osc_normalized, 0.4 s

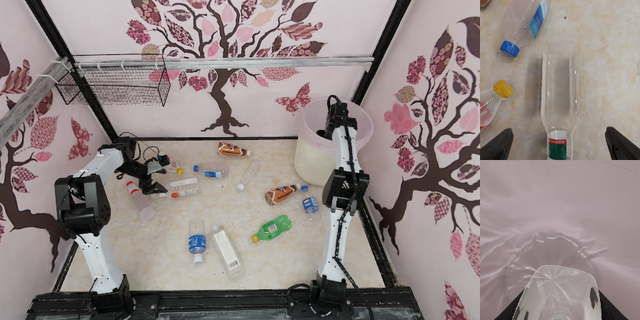R 578 -444 140, 45 -16 -88, -20 -98 7, 58. L 425 245 105, 12 -59 -80, -98 -22 1, 89. Camera -115 -58 887, 63 -1 -77, -2 -100 -1

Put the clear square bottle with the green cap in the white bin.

[0.002, -0.002, -0.003, 0.000, 0.000, 0.000, 0.09, 0.000, 0.000, 0.000, 0.000, 0.000, 0.000, -1.00]
